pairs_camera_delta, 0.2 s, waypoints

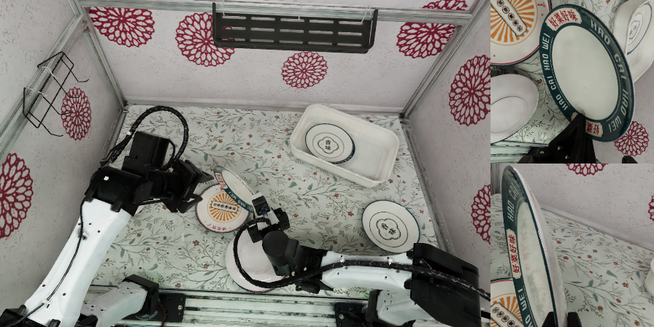R 32 101 786, -32 -70 64, 92 -38 5, 4. L -103 57 719, 59 11 80, 47 -85 -23, 55. Camera 900, 2 -56 -83

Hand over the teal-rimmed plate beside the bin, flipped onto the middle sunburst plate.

R: position x=+4 y=+8 z=+4 rotation rx=+5.6 ry=+5.6 rz=-1.3 grip=-4 | L: position x=+3 y=-4 z=+0 rotation rx=-1.0 ry=-1.0 rz=-3.1 grip=-1
